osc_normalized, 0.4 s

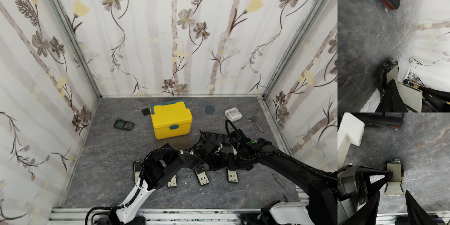R 232 -217 81, 15 -2 -99, -10 -99 0, 51. L 254 -207 26, -7 -84 -54, -5 -53 84, 0. Camera -100 94 904, 63 0 -78, -2 -100 -2

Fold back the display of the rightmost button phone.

[-0.034, -0.056, 0.080, 0.014, -0.011, 0.001, -0.06, 0.021, -0.038, 0.131, 0.002, 0.002, -0.001, 1.00]
